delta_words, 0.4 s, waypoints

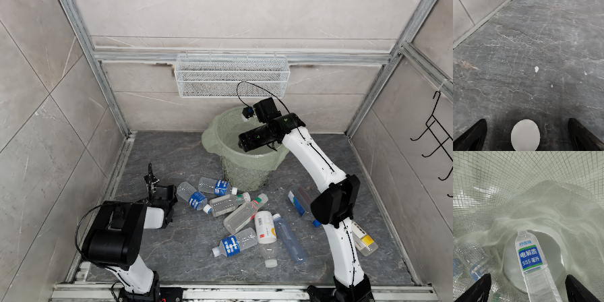R 96 659 611, -35 81 47, 85 6 52, 78. L -281 851 473, -44 63 64, 84 4 54, 84. Camera 874, 1 76 65, 100 -1 0

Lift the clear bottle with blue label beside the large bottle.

R left 1 up 29 away 5 tipaway 5 tipleft 3 open 1 L up 16 tipaway 0 open 1
